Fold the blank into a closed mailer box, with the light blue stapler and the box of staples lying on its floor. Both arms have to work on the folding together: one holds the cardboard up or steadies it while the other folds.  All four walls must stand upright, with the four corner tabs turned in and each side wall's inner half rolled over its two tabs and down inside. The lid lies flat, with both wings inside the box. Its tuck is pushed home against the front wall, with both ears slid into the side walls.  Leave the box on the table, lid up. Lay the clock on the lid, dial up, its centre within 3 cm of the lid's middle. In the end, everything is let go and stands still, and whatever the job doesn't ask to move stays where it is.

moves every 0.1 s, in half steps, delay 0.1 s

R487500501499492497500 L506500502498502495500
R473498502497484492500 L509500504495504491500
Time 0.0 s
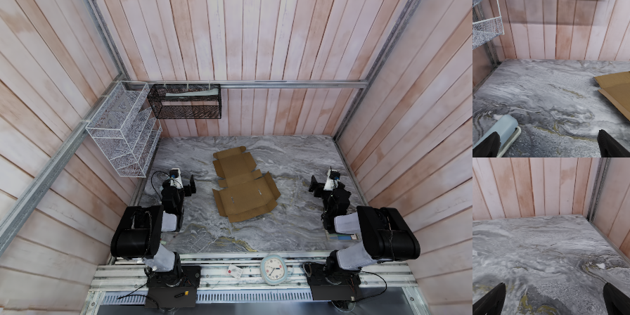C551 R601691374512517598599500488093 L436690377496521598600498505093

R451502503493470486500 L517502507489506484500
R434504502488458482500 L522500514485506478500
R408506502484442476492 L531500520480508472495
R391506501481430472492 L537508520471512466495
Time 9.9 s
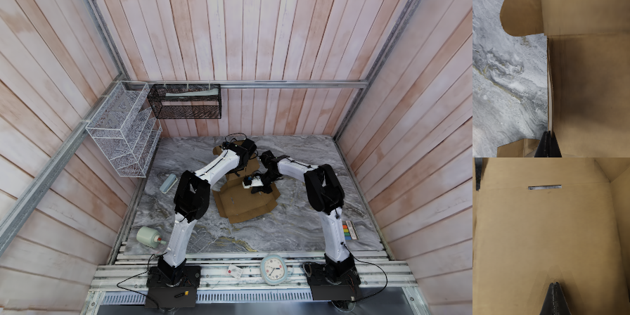C551 R519718369444581482471501596000 L487694390465584542590518539001

R514520497500502489500 L499508491494502499500
R514520497500502489500 L499510491494502499500
R512520497500502489500 L503506484
R512520497500502489500 L506502476496500498500
R514520497500502489500 L504506476
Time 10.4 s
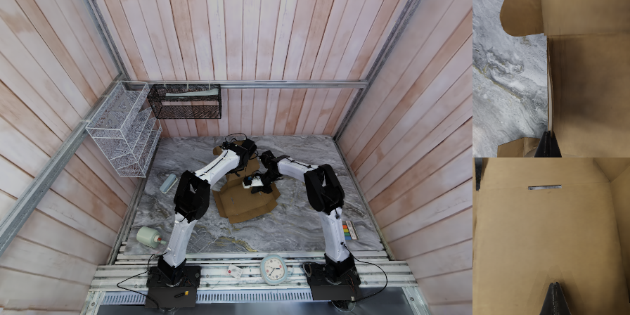C551 R519718369444581482471501596000 L487693390465584541590518539001

R514520497500502489500 L502510481496502500500
R512520497500502489500 L499510491
R512520497500502489500 L497508501
R513520499500502489500 L496506505
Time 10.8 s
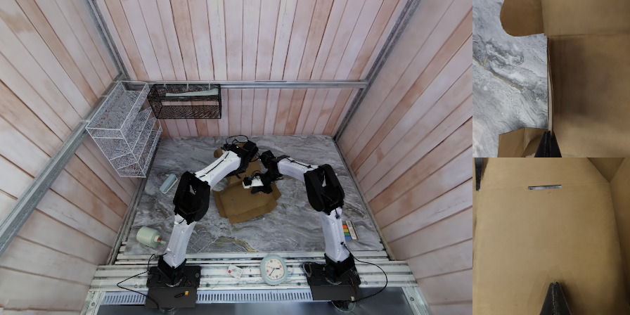C551 R519718369444581482471501596000 L488694386466586539591518538001

R514520497500502489500 L495506507
R512520497500502489500 L495506507
R512520497500502489500 L495506507
R513520499500502489500 L495506507
R514520497500502489500 L495506507
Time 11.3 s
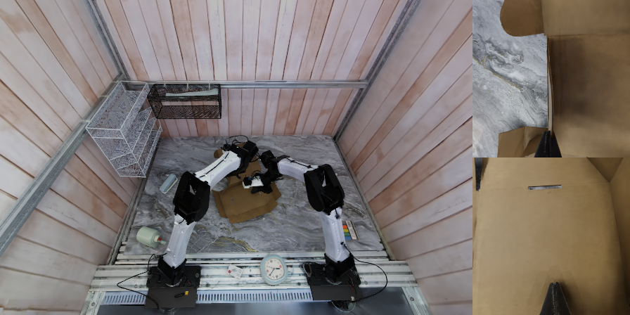C551 R519718369444581482471501596000 L488694386467586539591518538001

R512520497500502489500 L493508510
R512520497500502489500 L493510512500502504500
R514520497500502489500 L491508516
R514520497500502489500 L490508518
R512520497500502489500 L490506518
R512520497500502489500 L492504518
R514520497500502489500 L492504518
R514520497500502489500 L492506518
R514520497500502489500 L490504518
R512520498500502489500 L492504518
R514520497500502489500 L493504517
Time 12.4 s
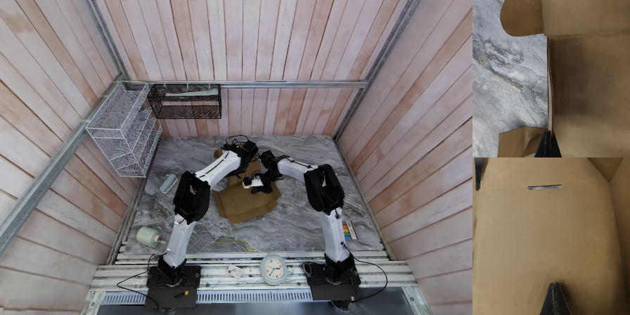C551 R519718369444581482471501596000 L488694386467586538591518538001

R514520497500502489500 L496504514
R514520497500502489500 L495504511
R514520497500502489500 L496504509
R514520497500502489500 L494504508
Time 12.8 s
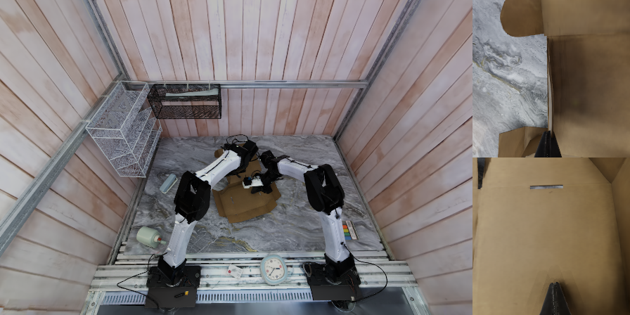C551 R519718369443581482471500596000 L488694387467586538591519536001

R514520497500502489500 L493504506
R514520497500502489500 L492506508
R514520497500502489500 L492506509
R514520497500502489500 L490504513
R514520497500502489500 L487502514
R514520497500502489500 L488500517
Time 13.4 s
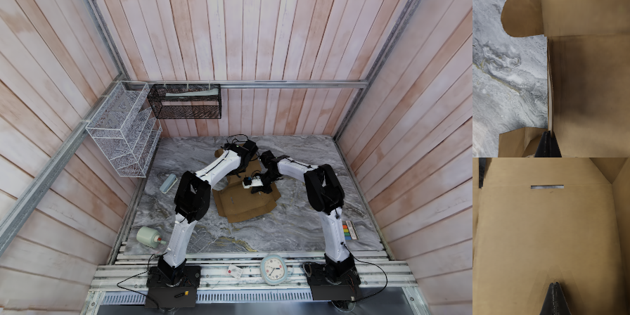C551 R519718369443580482471500596000 L488694388467586539592520535001

R512520497500502489500 L489498515
R512518497500502489500 L487494514504494500500
R515518496500502489500 L489494510504494500500
R515518496500502489500 L489494510505494498500
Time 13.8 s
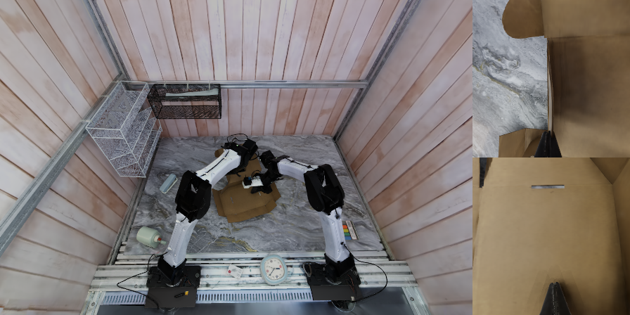C551 R519718369443580483471500596000 L488694389467586538592520534001

R513518495500502489500 L489492510505494498500
R513518495498500488500 L489492510504494500500
R515518496498500488500 L490492509504494500500
R514518497500500489500 L490492509506492501500
R513518495500500489500 L490492509506492501500
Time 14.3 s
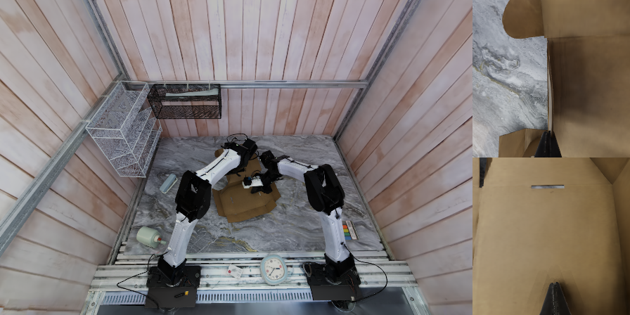C551 R519718369443580483471500596000 L488695389467587538592520534001

R515518496498500488500 L490492509506492501500
R513518495498500488500 L490492509506494501500
R513518495498500488500 L488496512504494500500
R515518496498502488500 L487498514504494502500
R515518496500500489500 L488498519504494500500
R515518496498500488500 L487498520504494500500
R513518495498500488500 L489496515504494500500
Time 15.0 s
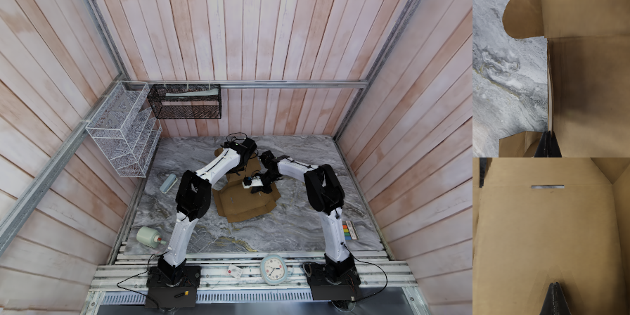C551 R519718369443580483471500596000 L488694391467586538592520534001

R513518495500500489500 L491494511504494500500
R513518495500500489500 L491494505504494500500
R515518496498502488500 L492494503504494500500
R515518496498500488500 L492494503504494500500
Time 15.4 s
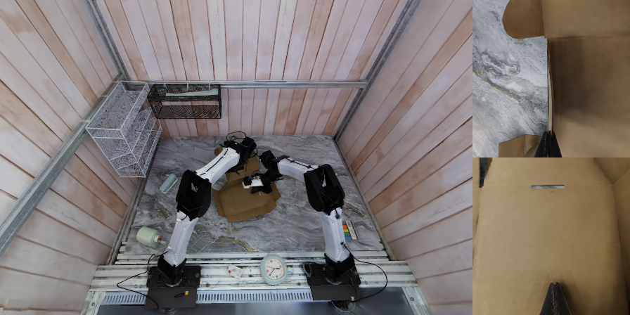C551 R519718369443580483471500596000 L487694392467586538592520534001

R515518496498500488500 L492494503504494500500
R513518495498500488500 L492494503504494500500
R513518495498500488500 L492494503504494500500
R514518497500500489500 L492494503504494500500
R513518495498500488500 L492494503504494500500
R515520496498500488500 L493494501504494500500
R515518496498502488500 L495494502504494500500
R513518495500500489500 L496494500503494499500
R515518496498500488500 L496496498
R515520496498500488500 L498496499
